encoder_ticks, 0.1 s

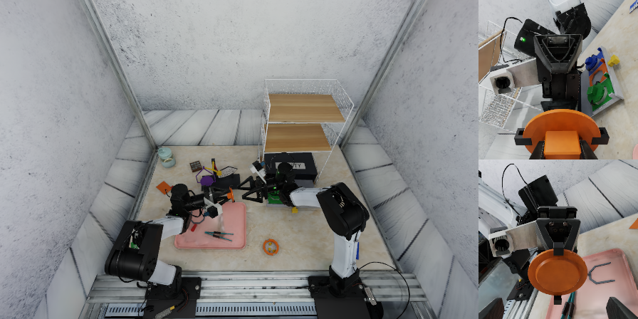R joints 29 113 59 53 -77 30, 302 43 195, -25 97 0, 83 22 -51, 84. L joints -9 84 26 55 64 63, 290 104 192, 28 -96 -2, -49 -12 -86, 24. Camera -135 56 890, 66 0 -75, -1 -100 0
2373,3334,2720,2651,1176,2390,84,1942,3004,2341,2672,2780,2761,24

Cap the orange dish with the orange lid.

2334,3277,2712,2458,1148,2262,84,1910,2913,2374,2494,2747,2790,16
